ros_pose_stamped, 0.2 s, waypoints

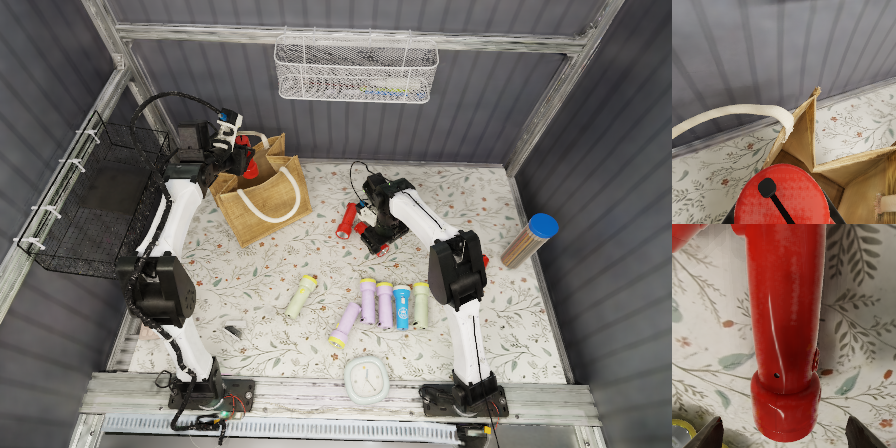R 400 -122 53, -2 -1 -100, 62 -79 0, 72. L 555 258 269, 78 -35 -51, -39 -92 4, 36. Camera -98 6 968, 53 1 -85, 2 -100 0
right_pose: {position: {x: 0.4003, y: -0.1224, z: 0.0533}, orientation: {x: 0.945, y: 0.326, z: -0.014, w: 0.002}}
right_gripper: {position: 0.0716}
left_pose: {position: {x: 0.5555, y: 0.2581, z: 0.2692}, orientation: {x: 0.855, y: -0.162, z: 0.479, w: 0.115}}
left_gripper: {position: 0.0364}

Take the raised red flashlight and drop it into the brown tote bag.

right_pose: {position: {x: 0.4014, y: -0.1204, z: 0.0276}, orientation: {x: 0.945, y: 0.326, z: -0.007, w: 0.001}}
right_gripper: {position: 0.0724}
left_pose: {position: {x: 0.5521, y: 0.2573, z: 0.2780}, orientation: {x: 0.833, y: -0.166, z: 0.517, w: 0.108}}
left_gripper: {position: 0.0005}
